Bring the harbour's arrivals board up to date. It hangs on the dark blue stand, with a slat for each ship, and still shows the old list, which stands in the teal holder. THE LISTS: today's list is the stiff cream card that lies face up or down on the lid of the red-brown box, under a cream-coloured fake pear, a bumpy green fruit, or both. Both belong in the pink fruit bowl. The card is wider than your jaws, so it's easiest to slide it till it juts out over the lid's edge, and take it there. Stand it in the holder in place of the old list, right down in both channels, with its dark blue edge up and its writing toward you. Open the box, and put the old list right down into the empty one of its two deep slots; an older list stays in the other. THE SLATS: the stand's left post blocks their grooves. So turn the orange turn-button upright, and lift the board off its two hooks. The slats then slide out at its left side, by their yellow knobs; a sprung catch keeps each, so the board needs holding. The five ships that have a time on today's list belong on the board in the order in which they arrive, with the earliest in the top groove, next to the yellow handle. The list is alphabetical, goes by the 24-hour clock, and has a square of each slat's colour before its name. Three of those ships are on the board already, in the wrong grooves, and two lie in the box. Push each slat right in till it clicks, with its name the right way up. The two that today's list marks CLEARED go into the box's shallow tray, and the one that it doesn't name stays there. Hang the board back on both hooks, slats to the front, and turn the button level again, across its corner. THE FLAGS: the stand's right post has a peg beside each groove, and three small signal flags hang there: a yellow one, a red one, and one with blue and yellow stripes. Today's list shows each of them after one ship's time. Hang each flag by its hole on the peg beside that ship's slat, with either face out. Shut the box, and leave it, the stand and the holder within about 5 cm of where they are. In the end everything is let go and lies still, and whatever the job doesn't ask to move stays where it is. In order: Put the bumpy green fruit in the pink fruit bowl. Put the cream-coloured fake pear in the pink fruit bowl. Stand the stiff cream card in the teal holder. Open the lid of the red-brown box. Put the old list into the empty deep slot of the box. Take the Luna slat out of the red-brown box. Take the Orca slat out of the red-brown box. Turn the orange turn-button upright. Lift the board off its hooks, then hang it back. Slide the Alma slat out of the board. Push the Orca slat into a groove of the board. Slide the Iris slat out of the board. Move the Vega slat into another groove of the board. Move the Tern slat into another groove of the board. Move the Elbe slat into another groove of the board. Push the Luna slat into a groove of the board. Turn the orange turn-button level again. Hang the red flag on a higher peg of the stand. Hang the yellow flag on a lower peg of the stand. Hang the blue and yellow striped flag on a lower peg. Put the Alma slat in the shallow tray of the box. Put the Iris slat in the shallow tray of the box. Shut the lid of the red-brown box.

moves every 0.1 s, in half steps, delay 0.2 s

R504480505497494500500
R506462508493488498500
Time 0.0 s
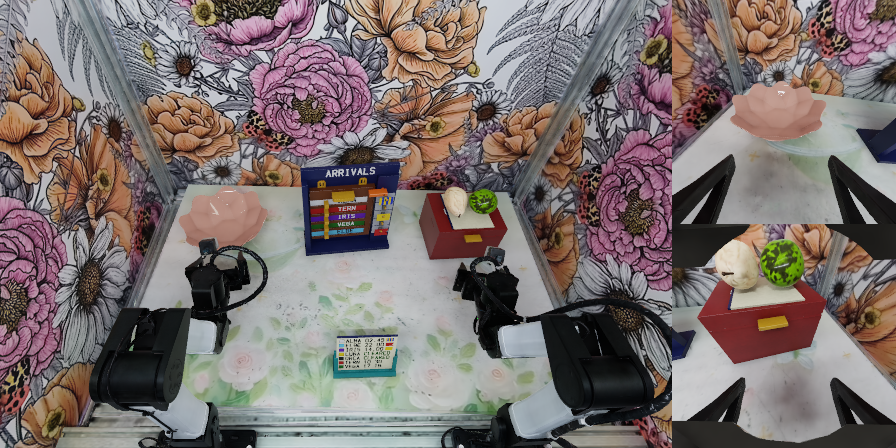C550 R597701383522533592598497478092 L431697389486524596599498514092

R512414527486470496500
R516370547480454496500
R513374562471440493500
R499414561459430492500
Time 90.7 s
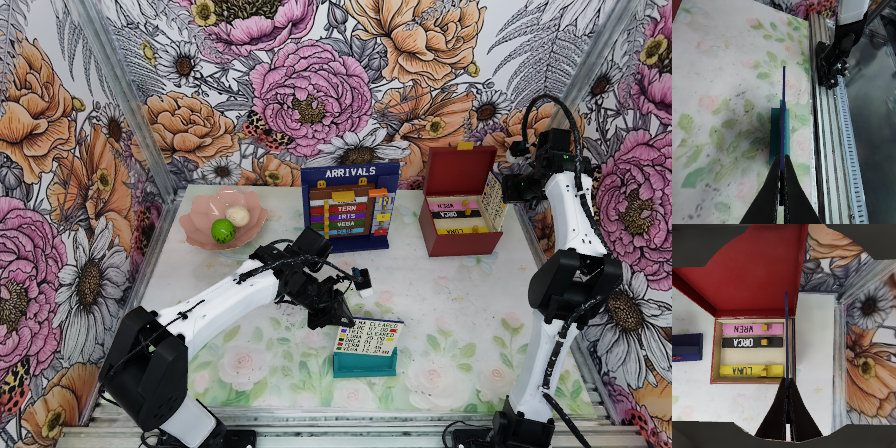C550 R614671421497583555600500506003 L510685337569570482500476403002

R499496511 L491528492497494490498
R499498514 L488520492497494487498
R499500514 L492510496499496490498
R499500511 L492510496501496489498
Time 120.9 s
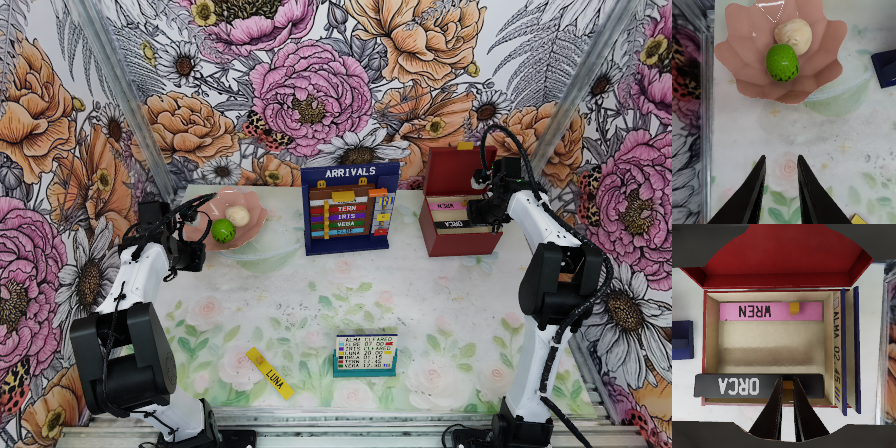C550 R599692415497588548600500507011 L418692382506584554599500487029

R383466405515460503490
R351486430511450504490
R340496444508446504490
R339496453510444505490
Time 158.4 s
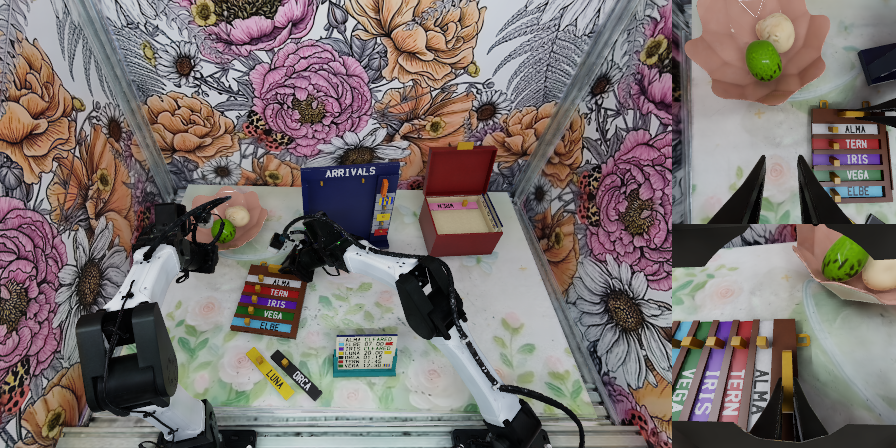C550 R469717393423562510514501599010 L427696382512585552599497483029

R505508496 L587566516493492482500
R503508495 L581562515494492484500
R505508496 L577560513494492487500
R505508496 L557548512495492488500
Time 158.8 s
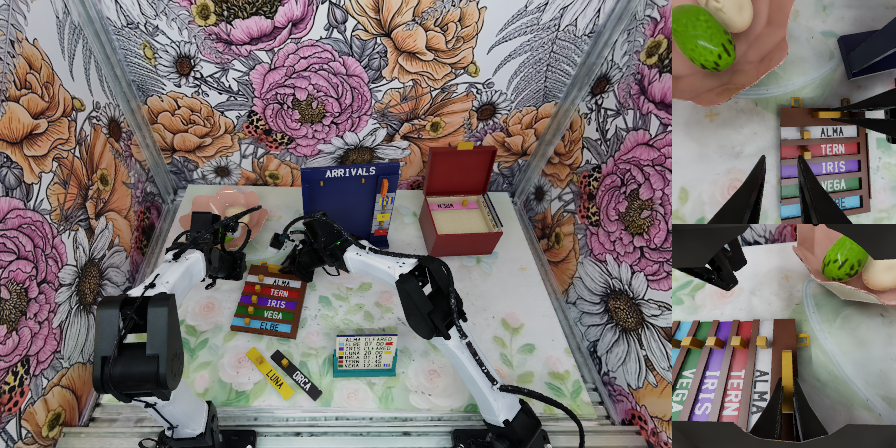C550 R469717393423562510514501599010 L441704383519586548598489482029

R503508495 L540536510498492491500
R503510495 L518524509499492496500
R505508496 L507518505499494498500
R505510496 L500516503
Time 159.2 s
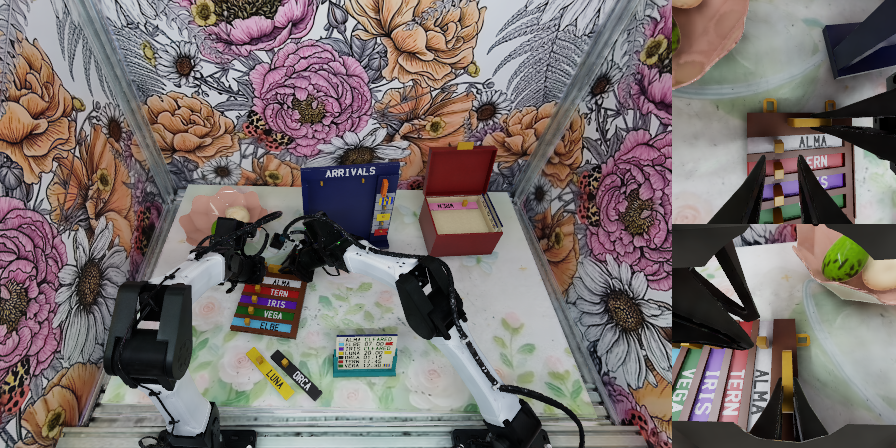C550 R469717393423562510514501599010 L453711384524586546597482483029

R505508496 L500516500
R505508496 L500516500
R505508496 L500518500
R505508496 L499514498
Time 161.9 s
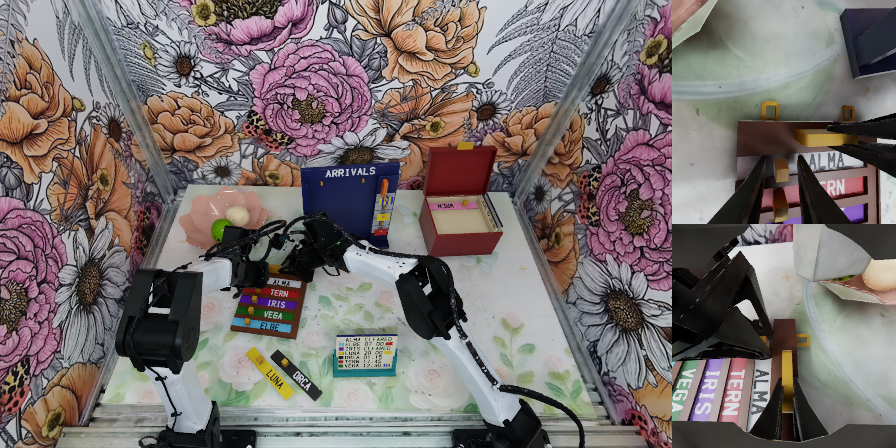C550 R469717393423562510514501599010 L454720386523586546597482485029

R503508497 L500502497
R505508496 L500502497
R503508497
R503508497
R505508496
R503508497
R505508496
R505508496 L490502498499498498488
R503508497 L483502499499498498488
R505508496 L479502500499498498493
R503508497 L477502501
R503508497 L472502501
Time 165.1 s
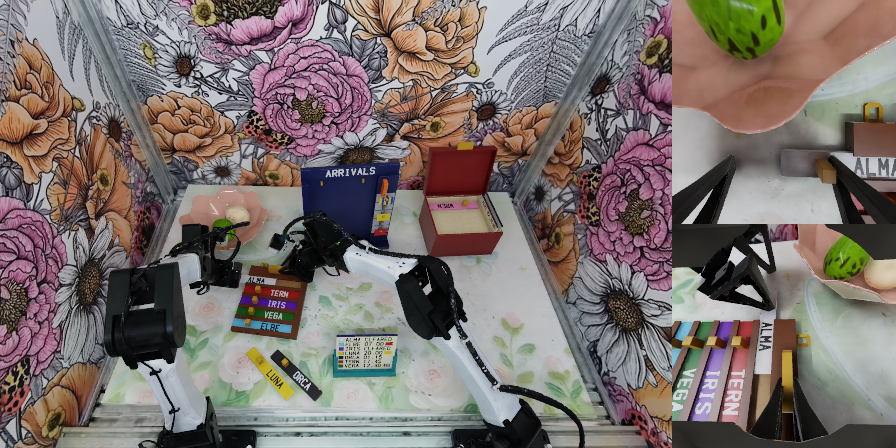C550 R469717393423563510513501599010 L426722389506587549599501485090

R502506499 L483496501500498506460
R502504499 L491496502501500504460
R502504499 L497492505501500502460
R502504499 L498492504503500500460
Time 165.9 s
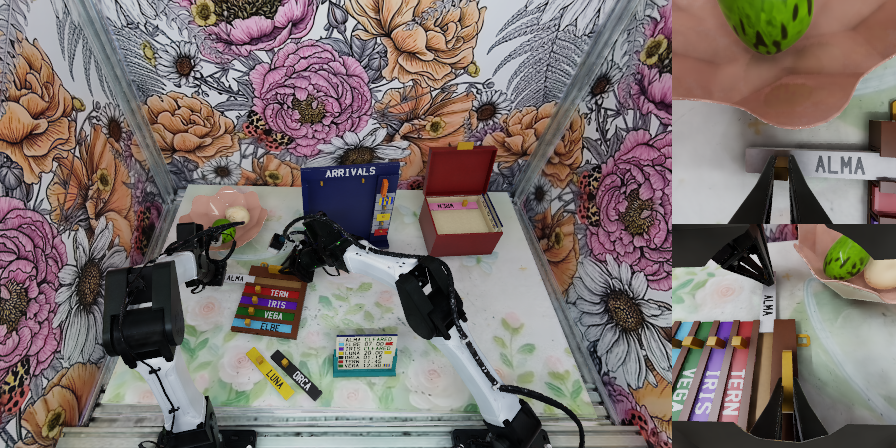C550 R469717393423563510513501599010 L421722389501588547599506487012

R502504499 L510494505
R502504499 L507494505
R502504499 L505496503
R502504499 L505496503
R502504499 L505496503
R502504499 L505496503
R502506499 L504498502
R502504499
R502504499
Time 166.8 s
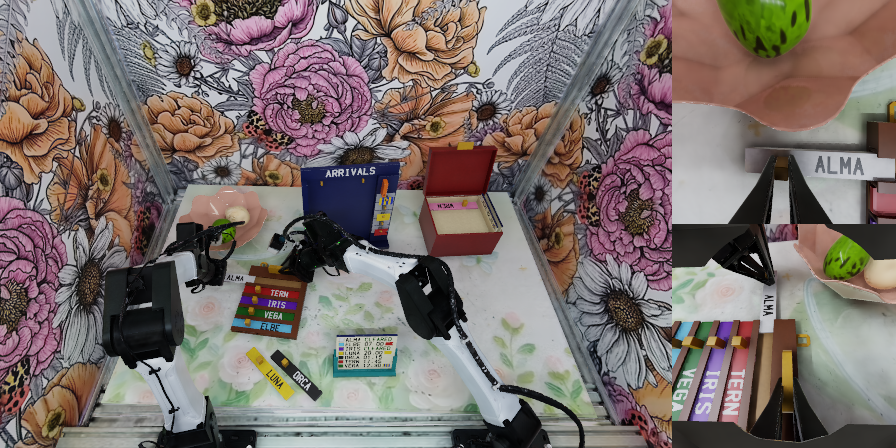C550 R469717393423563510513501599010 L421721389501588548599506486012

R502504499
R502504499
R502504499
R502504499
R502504499 L490498501
R502506499 L479498503499500496490
R502504499 L464498504498500494490
R502504499 L453498506498500494490
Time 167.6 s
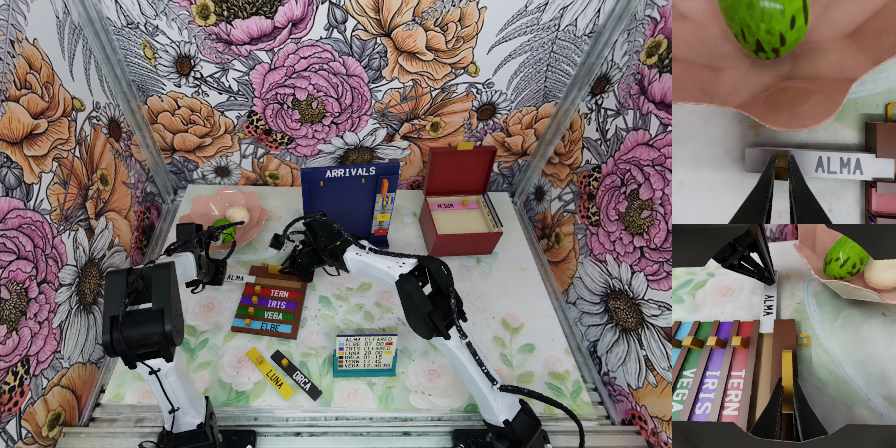C550 R469717393423563510513501599010 L421721389502587549599505486012

R502504499 L444492508496500495490
R502504499 L444488508
R502504499 L456464503496504498490
R502504499 L469448492493506501490
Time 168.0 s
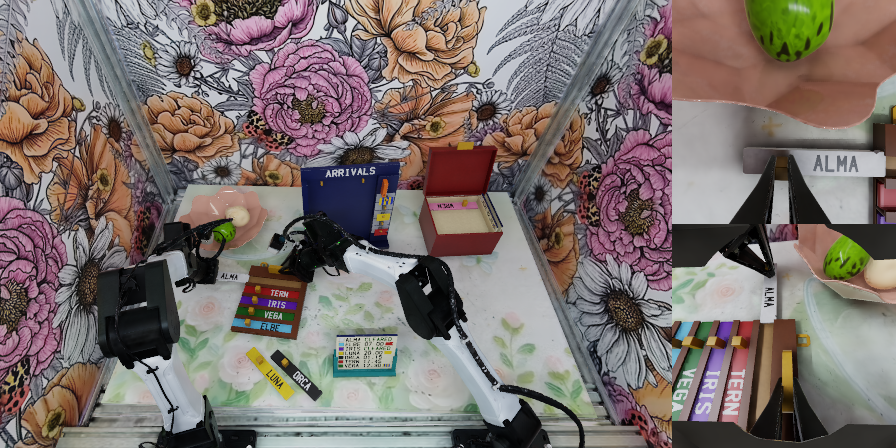C550 R469717393423563510513501599010 L417720390505587549599501488011

R502504499 L489438475490512501490
R502504499 L500426466491516502490
R502504499 L544428450494534502490
R502504499 L584440439495552504490
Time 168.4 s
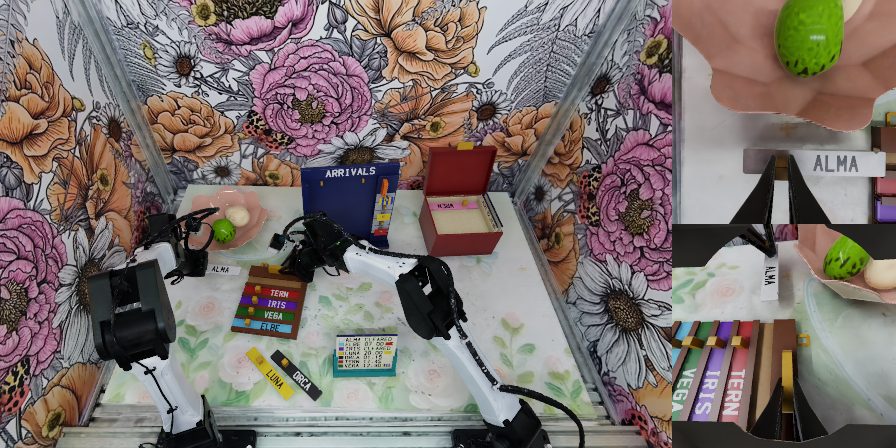C550 R469717393423563510513501599010 L412715392506586550599500488011

R502504499 L626464422493570504490
R502504499 L654488409488582502490
R502504499 L660502401487586503490
R502504499 L654500401490586503490
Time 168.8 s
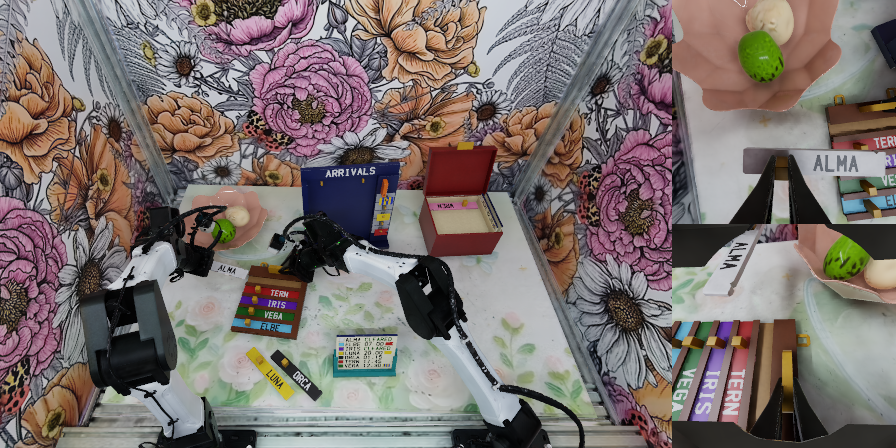C550 R469717393423563510513501599010 L424702385516585550594502465011

R502504499 L651498403493586504490
R502504499 L650496404493586504490
R502504499 L649506407493586504490
R502504499 L647518407493586504490
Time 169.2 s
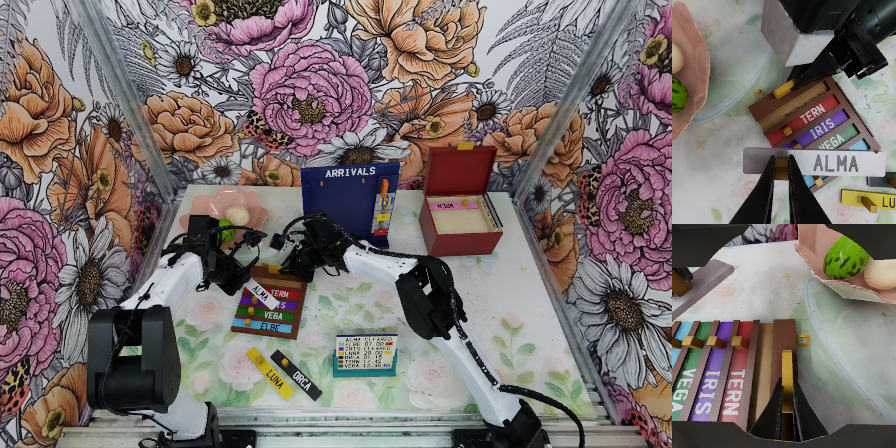C550 R469717393423563510513501599010 L450701373535586537570502429011

R502504499 L642534411493584504490
R502504499 L636546416493582504490
R502504499 L618556432493572504490
R502504499 L601562446494562505490
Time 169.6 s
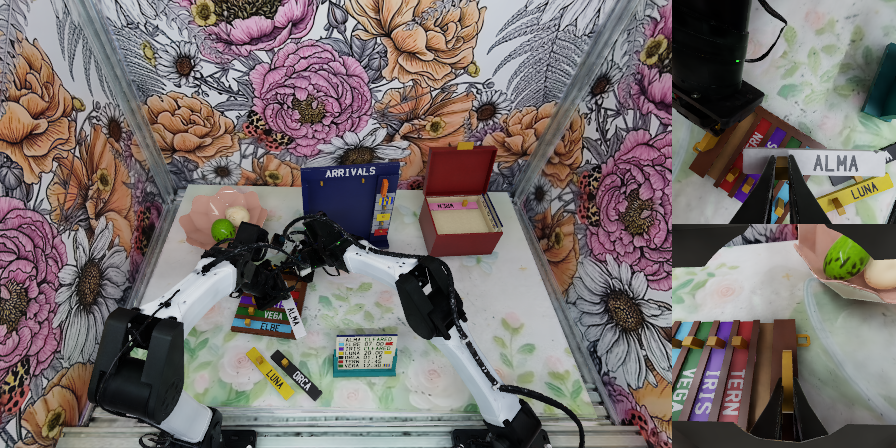C550 R469717393423563510513501599010 L475702362547586519533503406011

R502504499 L568544466497546503490
R502504499 L547528481500534503490
R502504499 L525510495501522502490
R502504499 L511502501500514500490
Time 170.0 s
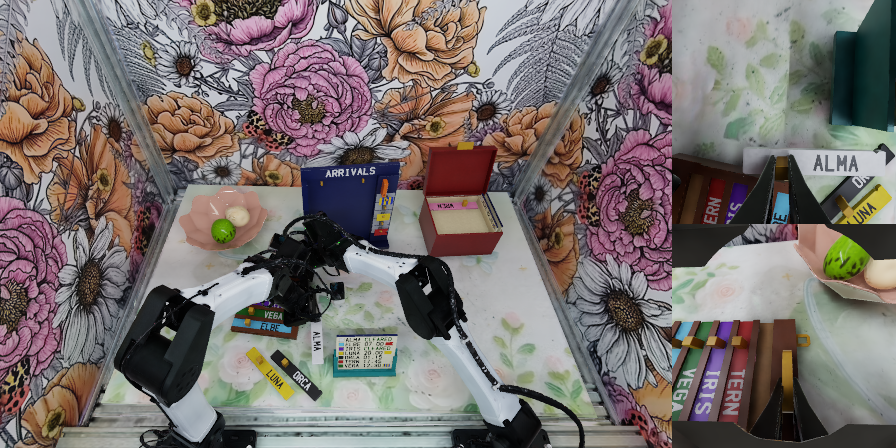C550 R469717393423563510513501599010 L492711353548588501503500400011

R502504499 L503498503500508500490
R502504499 L501500502498506501490
R502504499 L500502500497506503490
R502504499 L499502498497506503490
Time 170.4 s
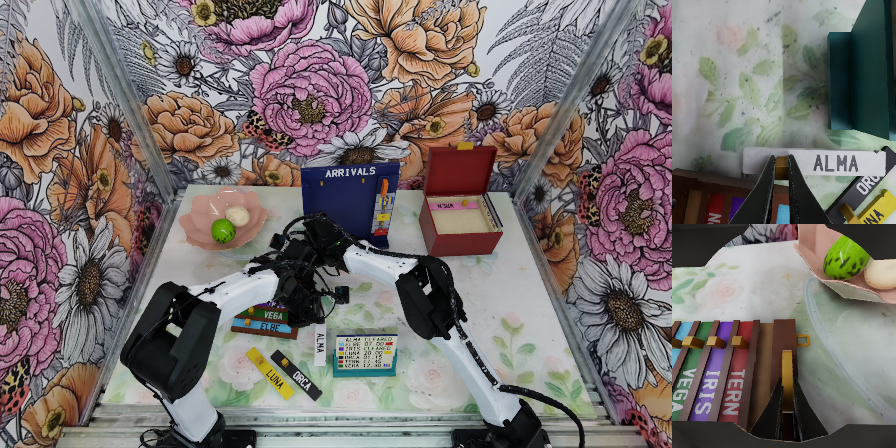C550 R469717393423563510513501599010 L494712354549587500498501400011

R502504499 L497502497497506503490
R502504499 L496504493496504501490
R502504499 L496502493
R502504499 L498502494
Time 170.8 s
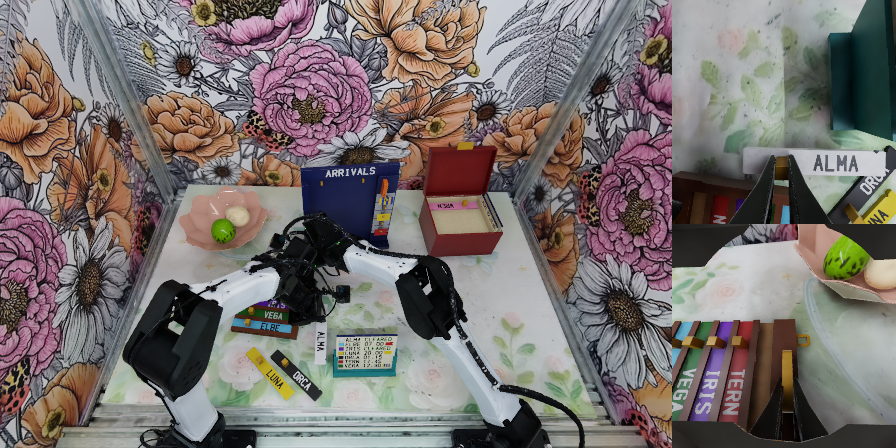C550 R469717393423563510513501599010 L494712354549587500496502400011

R502504499
R502504499
R502504499
R502504499
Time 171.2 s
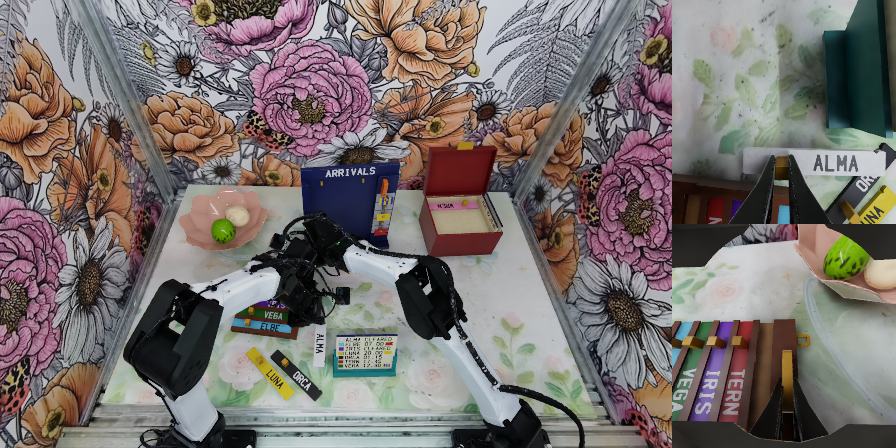C550 R469717393423563510513501599010 L494712353548588498495500400011

R502504499 L497510503
R502504499 L495520504500498500490
R502504499 L495532504
R502504499 L493542504501496502490
R502504499 L490544501
R502504499 L489542499
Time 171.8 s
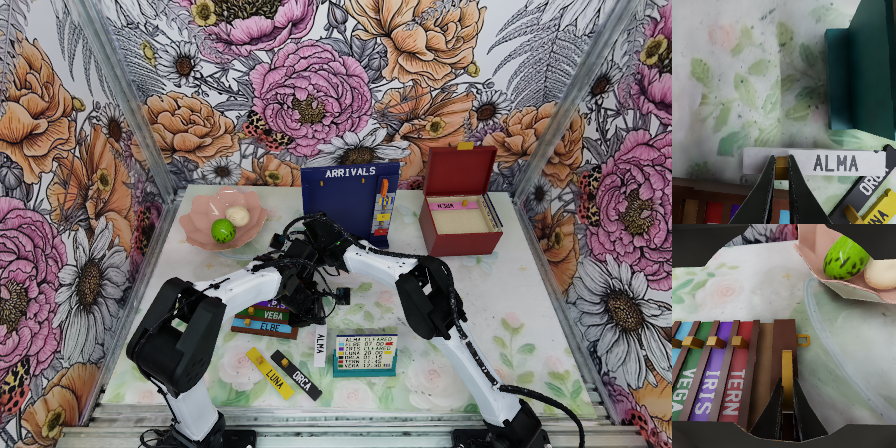C550 R469717393423563510513501599010 L494714354548588497495500400011

R502504499 L491534502
R502504499 L493528504
R502504499 L493526504
R502504499 L491526502
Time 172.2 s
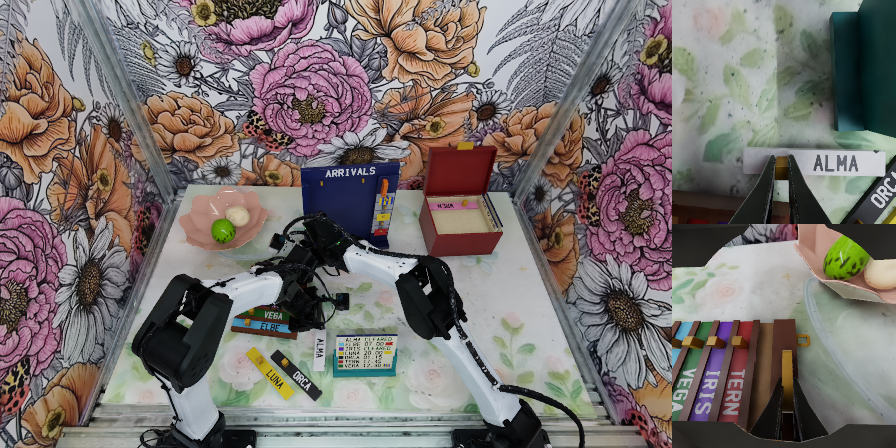C550 R469717393423563510513501599010 L494719353548588497495499400011

R502504499 L490522501
R502504499 L489518499
R502504499 L490514501
R502504499 L489514499
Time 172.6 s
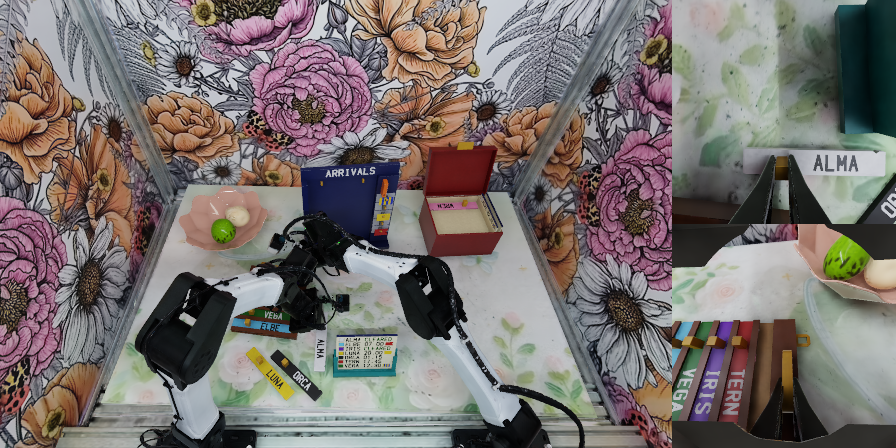C550 R469717393423563510513501599010 L494721353548587498495500400011

R502504499 L487514498
R502504499 L487514498
R502504499 L490512498
R502504499 L496506501
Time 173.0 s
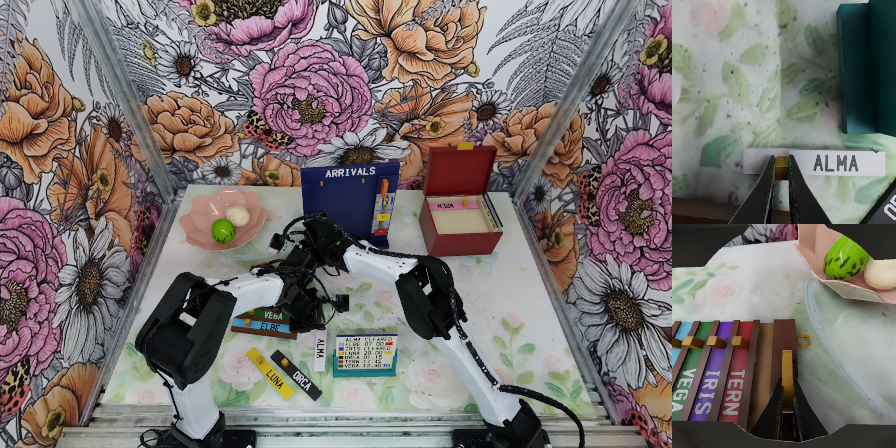C550 R469717393423563510513501599010 L494721354549587498495500400011

R502504499 L497502503
R502504499 L497502503
R502504499 L497502500
R502504499
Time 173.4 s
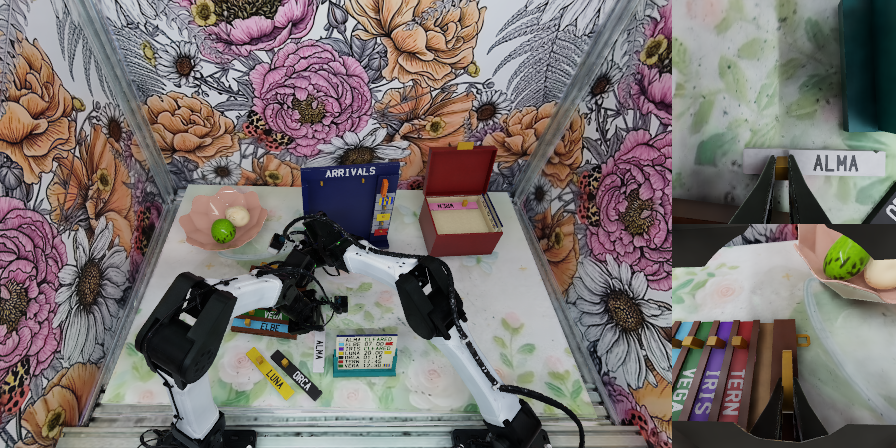C550 R469717393423563510513501599010 L493722353549587498496500400011

R502504499 L497502500
R502504499
R502504499
R502504499 L497502500500498500517
R502504499 L497502500500498500517
R502504499 L497500500500500500515
R502504499 L501496502
R502504499 L501496502
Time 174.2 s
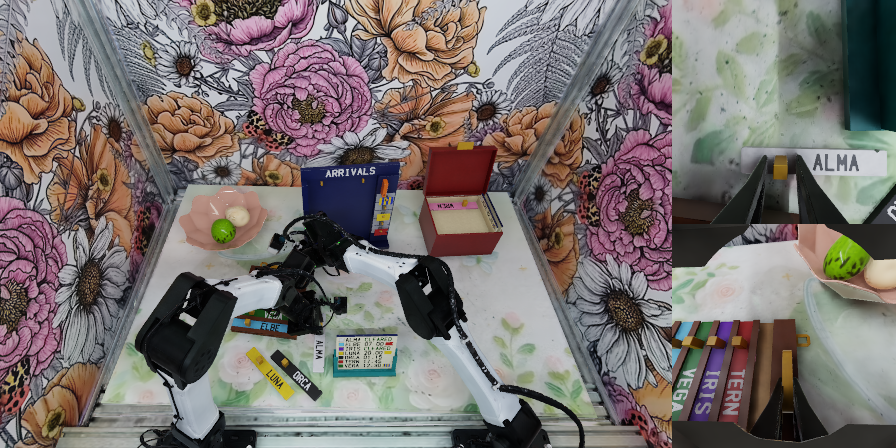C550 R469717393423563510513501599010 L493723353548588498497500400026

R502504499 L501496502
R502504499 L498482501
R502504499 L498466501
R502504499 L493446498500496500500
R502504499 L489426496502494499500
R502504499 L475432474503468497500
R502504499 L460448450503444497500
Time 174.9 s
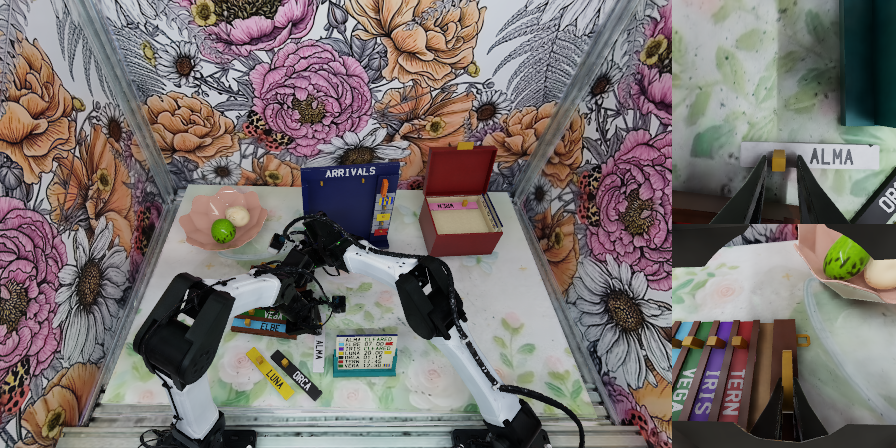C550 R469717393423563510513501599010 L491721352547588498498498400027

R502504499 L441476421499418498500
R502504499 L436492418497402497500
R502504499 L443494433500398497500
R502504499 L446492446502396496500
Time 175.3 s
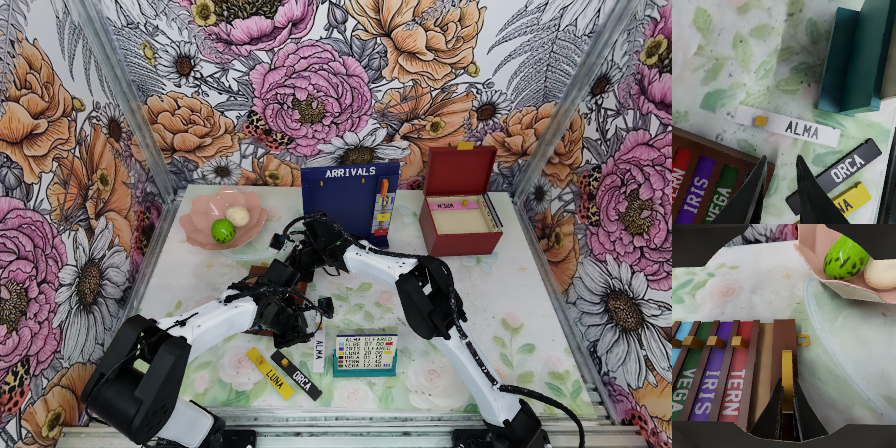C550 R469717393423563510513501599010 L484714344546588509519500402027

R502504499 L458492470502414496500
R502504499 L465496480500432497500
R502504499 L474500494499454498500
R502504499 L485502497498474501500
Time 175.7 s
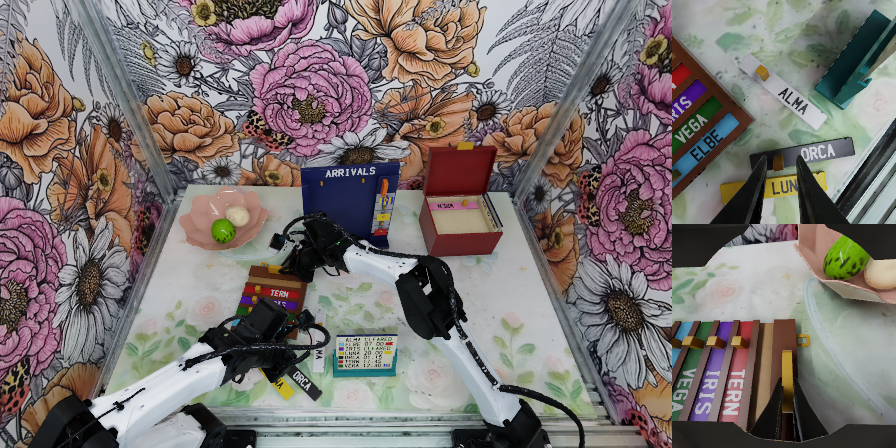C550 R469717393423563510513501599010 L476713331538587530562500422027

R502504499 L493500501500486500500
R502504499 L498498501501494502500
R502504499
R502504499
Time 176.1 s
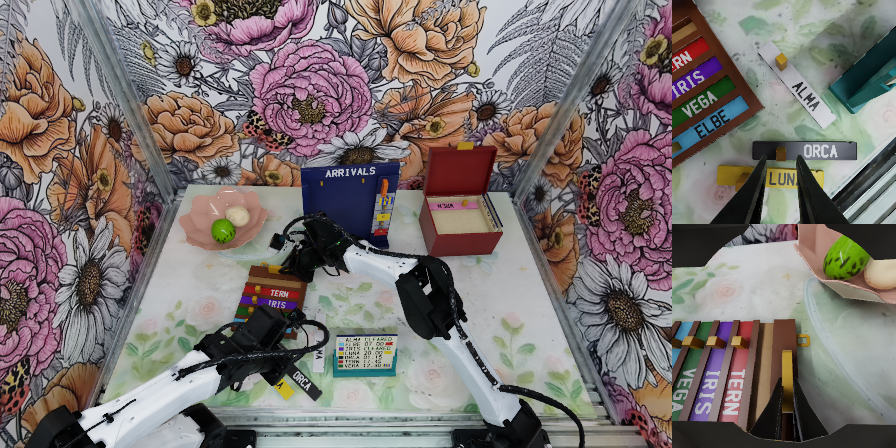C550 R469717393423563510513501599010 L474713330534588534573499431027

R502504499
R502504499
R502504499
R502504499
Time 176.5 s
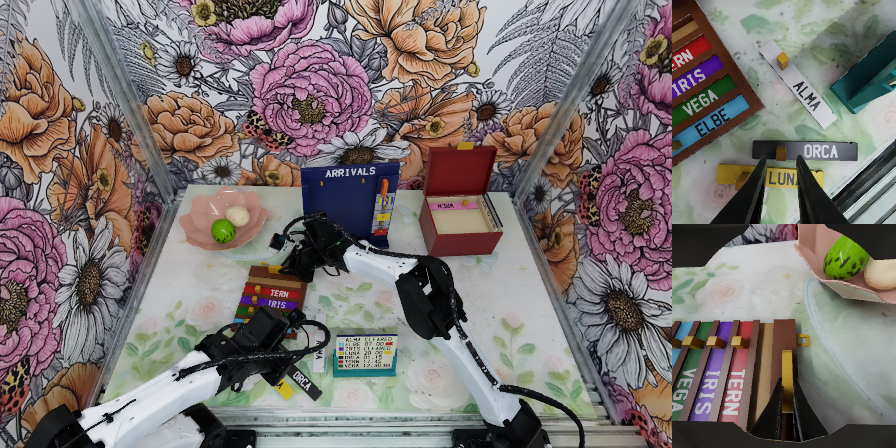C550 R469717393423563510513501599010 L474714330533588535573500432027

R502504499
R502504499
R502504499
R502504499 L498508501
R502504499 L496518501
R502504499 L494532500
R502504499 L496542498
R502504499 L501536504
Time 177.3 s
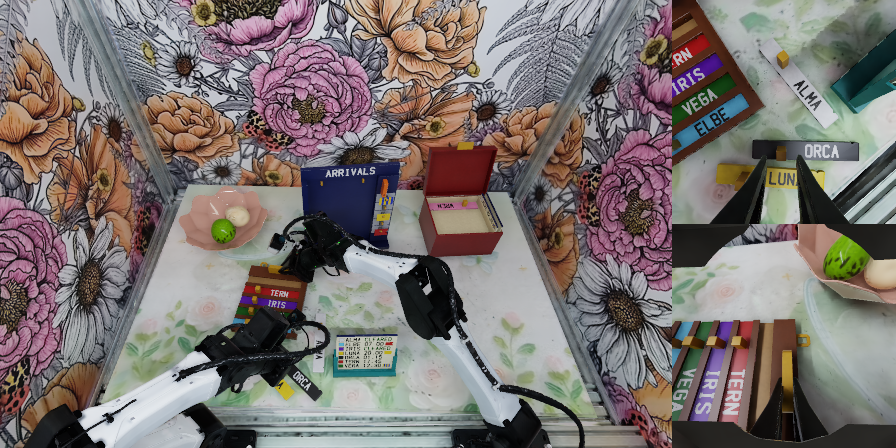C550 R469717393423563510513501599010 L473715329532588535573500432027

R502504499 L505528512
R502504499 L510518515505504496500
R502504499 L511516517505504496500
R502504499 L508512512
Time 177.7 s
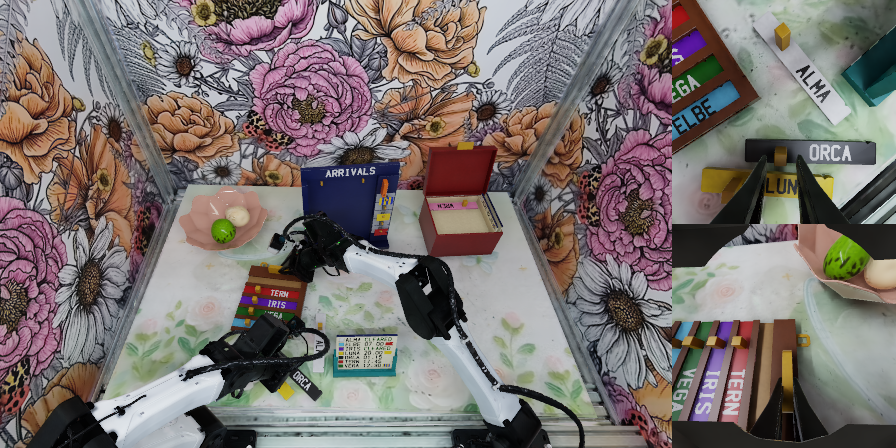C550 R469717393423563510513501599010 L472720328531589533573500432027

R502504499 L505508509
R502504499 L502504506
R502504499 L501504504
R502504499 L500506503
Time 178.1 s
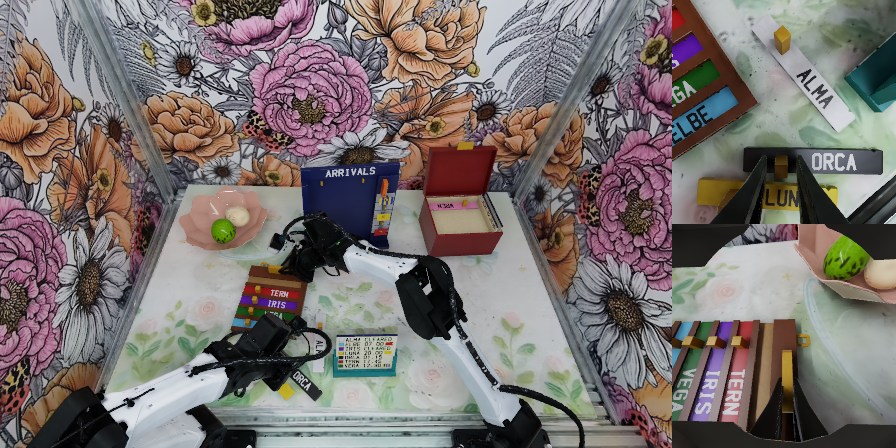C550 R469717393423563510513501599010 L474722330532588534573500432027

R502504499 L501506502
R502504499
R502504499
R502504499
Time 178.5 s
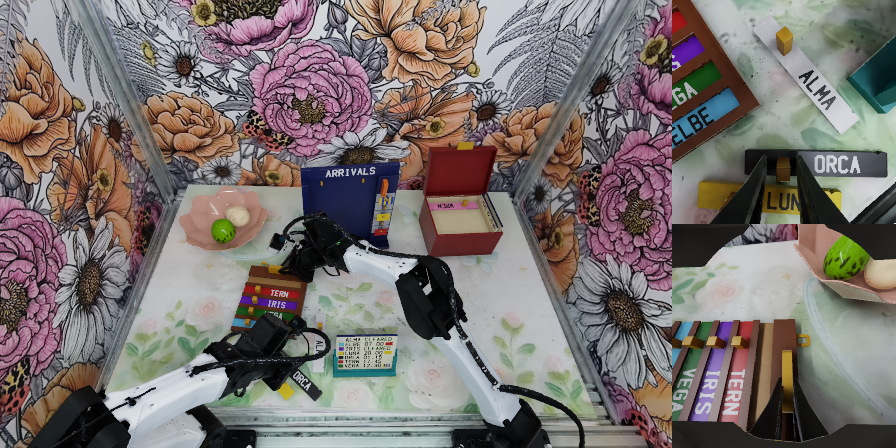C550 R469717393423563510513501599010 L473722330532588535573501432027

R502504499
R502504499
R502504499
R502504499
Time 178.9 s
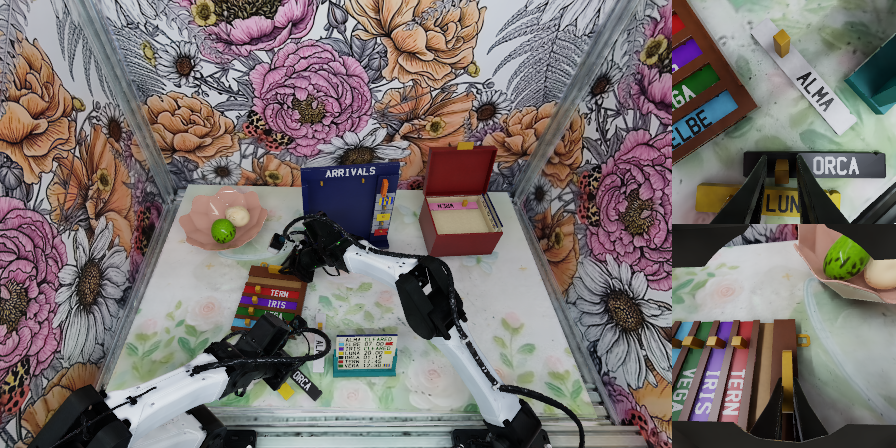C550 R469717393423563510513501599010 L474722330533588535572500431027

R502504499 L499500498500498500472
R502504499 L499500498500498500472
R502504499 L499500498500498500489
R502504499 L497500500500500500490
R502504499 L497500500500500500490
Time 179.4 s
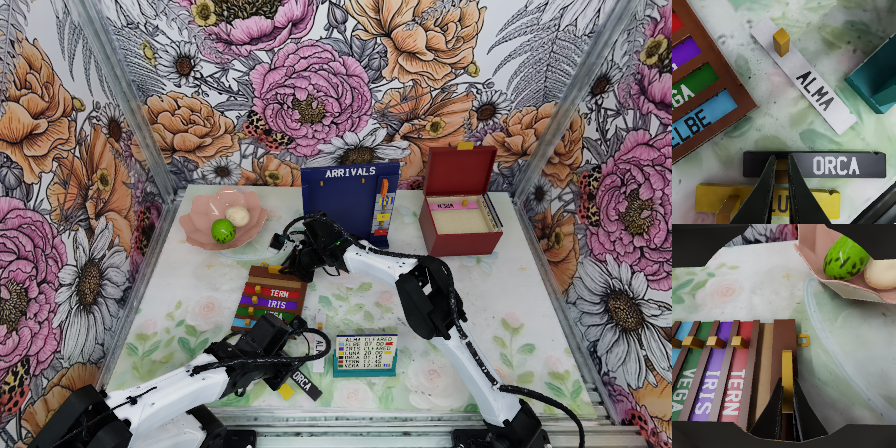C550 R469717393423563510513501599010 L474722330533588535572500431011

R502504499
R502504499 L499488498
R502504499 L499478498
R502504499 L498462501
R502504499 L498450504
R502504499 L489430515500498500490
R502504499 L474420519
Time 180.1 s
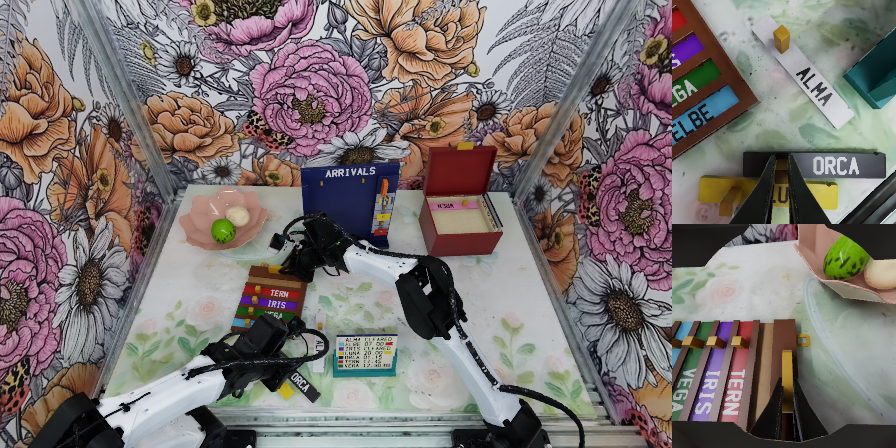C550 R469717393423563510513501599010 L473720329533588534572500431011

R502504499 L451430531500492503490
R502504499 L434446540497488503490
R502504499 L410472561495476504490
R502504499 L395484581497468503490
